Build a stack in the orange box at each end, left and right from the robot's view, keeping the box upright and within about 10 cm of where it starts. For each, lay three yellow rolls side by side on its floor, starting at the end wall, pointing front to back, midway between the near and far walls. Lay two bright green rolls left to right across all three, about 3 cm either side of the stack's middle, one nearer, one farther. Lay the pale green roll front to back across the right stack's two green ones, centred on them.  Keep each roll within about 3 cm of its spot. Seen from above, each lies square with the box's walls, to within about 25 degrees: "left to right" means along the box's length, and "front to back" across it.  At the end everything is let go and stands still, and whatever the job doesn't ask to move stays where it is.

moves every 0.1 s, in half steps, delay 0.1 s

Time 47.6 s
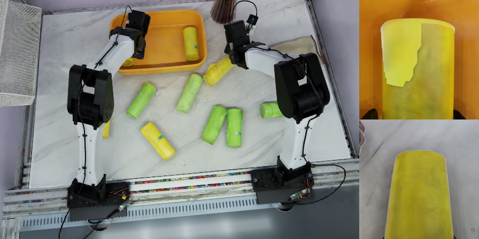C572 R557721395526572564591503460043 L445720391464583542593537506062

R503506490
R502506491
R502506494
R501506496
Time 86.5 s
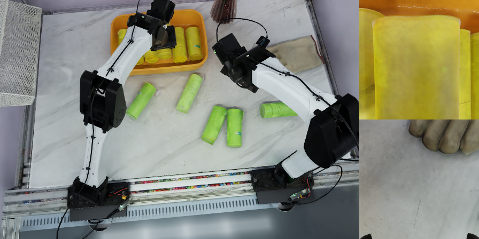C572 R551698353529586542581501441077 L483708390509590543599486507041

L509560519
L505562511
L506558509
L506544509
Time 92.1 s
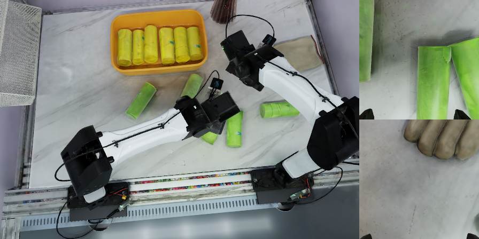C572 R554697353527587541580503440077 L519699315518590539593498464069

R488502499 L500492466
R491502498 L499492474506498499500
R493504500 L499494482506498499500
R493504500 L499496482
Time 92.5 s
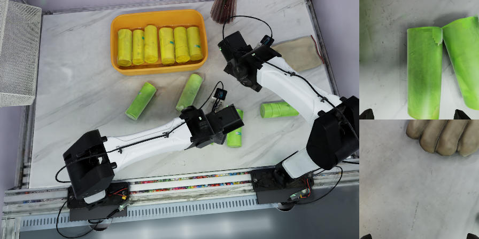C572 R553697353527587541580503440077 L520702309517591538592499462069

R492502501 L503496480506500499500
R492502501 L500496483
R492502501 L499496487
R493504500 L497498488504498501500
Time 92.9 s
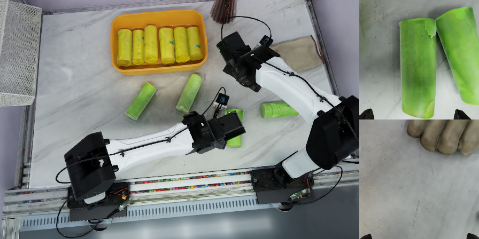C572 R552697353527587541580503440077 L521703306518590539592499460069

R493504500 L498500486
R494504501 L497500488
R496504502 L496500492
R496502502 L492498497
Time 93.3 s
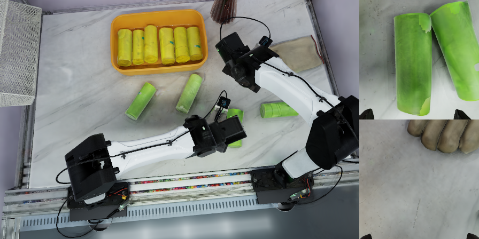C572 R551697352527587541580503440077 L522703304519590539591499459069

R496502502 L493496500
L491498498
L491498498
L491498498
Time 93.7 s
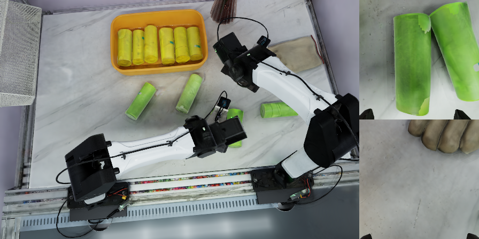C572 R551698353529587541580501440077 L522703305518590540592499460069

L494496498
L496496499
L496496499
L496496499
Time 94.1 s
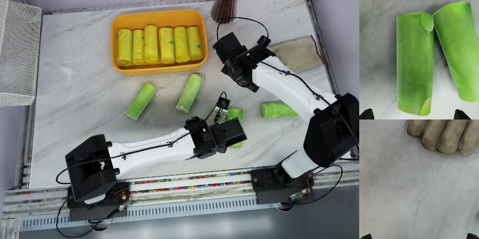C572 R551697353529586541580501440077 L522704305517590541592500461069

L497496498
L498496499
L500496500
L500496500
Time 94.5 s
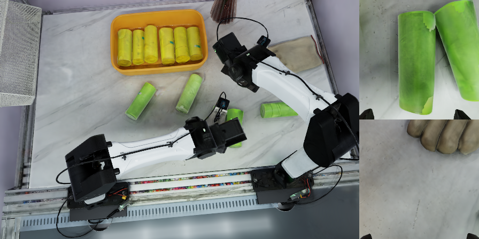C572 R551698353529586541580501440077 L521704304517590540592500461069

L500496500
L500496500
L500496500
L502494501
L502494501
L508516516
L516536532
L520562537
L522584538499498502500
L514578525
L512572514
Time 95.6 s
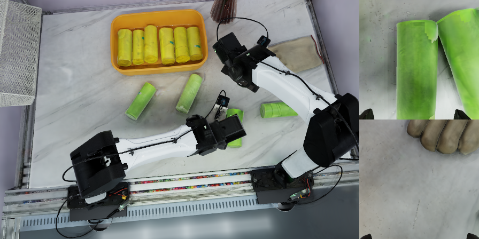C572 R551698353529586541580501440077 L523711309516590541593501463069

L513562509
L511560508
L510562507
L507558508
